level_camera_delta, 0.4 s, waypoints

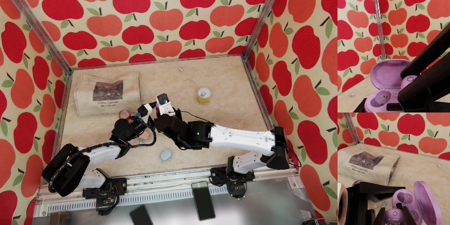R -46 684 387, -42 38 83, 89 2 45, 20. L -43 729 416, 80 -17 58, 60 9 -79, 59. Camera 977, -2 88 48, 100 2 0

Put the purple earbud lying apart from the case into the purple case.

R502487503502502504495 L503497498502502500486
